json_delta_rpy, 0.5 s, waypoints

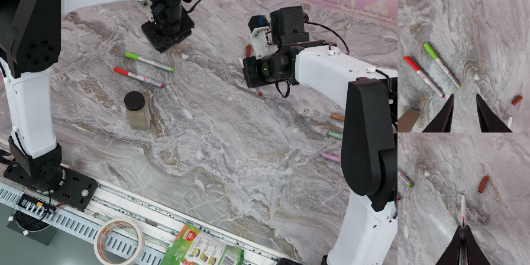R 404 -16 52, 33 45 -83, 65 -74 -14, 9. L 389 191 81, 21 14 -97, 84 -54 10, 36. Camera -84 -78 703, 40 16 -90, 38 -93 0

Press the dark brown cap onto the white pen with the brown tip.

{"right": {"position": {"x": -101.6, "y": -81.6, "z": 56.6}, "rotation": {"roll": 34.1, "pitch": 22.6, "yaw": 13.9}, "grip": 0.00}, "left": {"position": {"x": 96.0, "y": -127.6, "z": 10.7}, "rotation": {"roll": 21.7, "pitch": -7.2, "yaw": -36.3}}}
